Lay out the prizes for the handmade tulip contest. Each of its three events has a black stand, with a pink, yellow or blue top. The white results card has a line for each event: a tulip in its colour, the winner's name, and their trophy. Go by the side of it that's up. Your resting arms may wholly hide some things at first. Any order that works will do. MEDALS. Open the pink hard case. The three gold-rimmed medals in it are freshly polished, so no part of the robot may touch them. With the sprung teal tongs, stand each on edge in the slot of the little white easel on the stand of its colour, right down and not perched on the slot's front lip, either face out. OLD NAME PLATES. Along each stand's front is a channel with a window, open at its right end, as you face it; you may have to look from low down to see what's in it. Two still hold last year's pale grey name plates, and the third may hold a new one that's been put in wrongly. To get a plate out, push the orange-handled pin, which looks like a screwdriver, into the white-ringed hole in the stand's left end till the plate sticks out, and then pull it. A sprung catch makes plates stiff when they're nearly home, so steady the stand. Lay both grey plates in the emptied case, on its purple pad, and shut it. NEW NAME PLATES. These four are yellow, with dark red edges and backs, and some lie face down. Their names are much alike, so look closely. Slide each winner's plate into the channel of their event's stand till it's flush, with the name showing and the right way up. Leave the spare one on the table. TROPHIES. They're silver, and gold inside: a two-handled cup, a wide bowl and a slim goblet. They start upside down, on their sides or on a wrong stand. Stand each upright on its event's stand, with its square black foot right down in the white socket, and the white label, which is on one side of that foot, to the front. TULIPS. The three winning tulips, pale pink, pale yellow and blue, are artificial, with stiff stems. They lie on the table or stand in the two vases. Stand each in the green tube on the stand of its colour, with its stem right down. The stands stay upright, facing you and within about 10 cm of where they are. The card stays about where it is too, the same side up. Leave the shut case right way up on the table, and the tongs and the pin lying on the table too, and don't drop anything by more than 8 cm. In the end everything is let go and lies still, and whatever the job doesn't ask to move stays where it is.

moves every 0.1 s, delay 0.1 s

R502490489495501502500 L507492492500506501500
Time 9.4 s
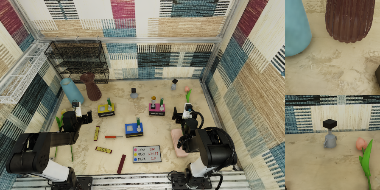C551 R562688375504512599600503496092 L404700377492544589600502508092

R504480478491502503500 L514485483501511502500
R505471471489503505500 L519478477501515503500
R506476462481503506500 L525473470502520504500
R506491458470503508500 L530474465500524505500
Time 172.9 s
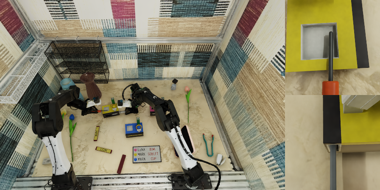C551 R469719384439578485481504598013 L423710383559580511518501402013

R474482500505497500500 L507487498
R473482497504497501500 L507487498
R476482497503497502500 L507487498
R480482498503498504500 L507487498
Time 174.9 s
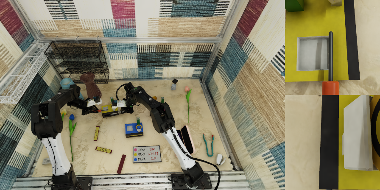C551 R462716384441580487479501598003 L424707382559580511518501402013

R487497497
R484500497
R482503496501498502500
R480506495501497502500 L501501498
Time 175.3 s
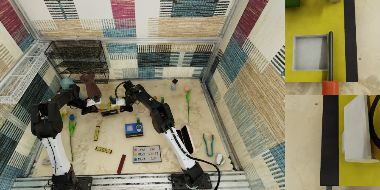C551 R460713385441580487481501598003 L424707383559580512519502402013

R484507495500497501500 L501502498
R489507498 L500502498
R494507498 L500502498
R496507498 L500502498
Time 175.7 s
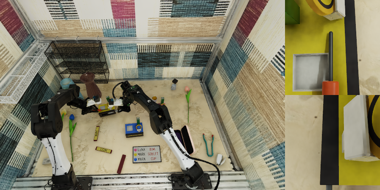C551 R457713384441580487479500598003 L424707382560579512518501402014

R496507498 L499502498
R495507499 L499502499
R496507498 L498502499
R497506498 L498502499
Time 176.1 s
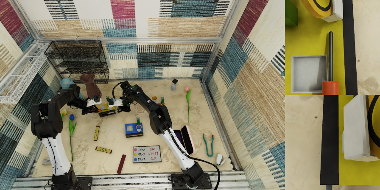C551 R457713384441580487479500598003 L425707382560579512518501402014

R498505498 L498502500
R499505499
R500504500
hold
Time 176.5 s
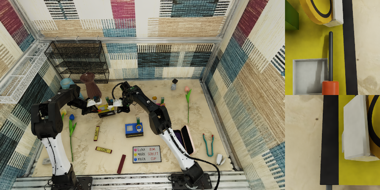C551 R456715383440579486478501598003 L424707382559580511518500402014

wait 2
R501502500
R501504500
R501506500
R501508499
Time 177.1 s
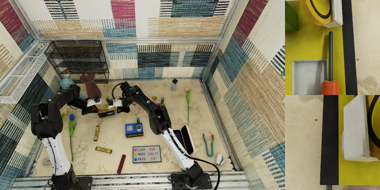C551 R456715384440579486478500598003 L424707382559580511518500402014

R502507498
R503506498
R503505498499501499514
R504504498499501498509
